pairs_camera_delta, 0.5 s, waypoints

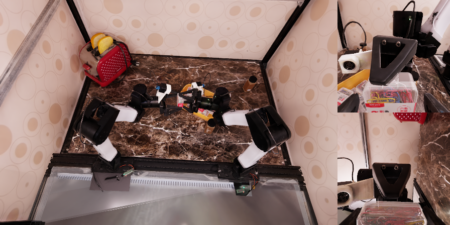R 58 -62 863, -98 -16 8, -1 50 87, 68. L 45 -54 854, 100 -3 6, 6 85 -52, 76. Camera 917, 2 -48 -88

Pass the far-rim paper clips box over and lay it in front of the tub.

R: grip=-14 | L: grip=-41
